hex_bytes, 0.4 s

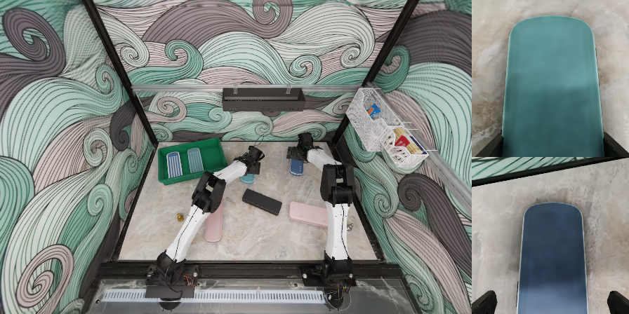R 360 841 721, 14 79 60, 97 1 -23, 94. L 72 880 668, 9 79 60, 99 1 -17, 74. Camera 895, 0 76 65, 100 1 0

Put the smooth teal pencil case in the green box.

8008008008008008000039DE72F5A48517EB7D7A3F
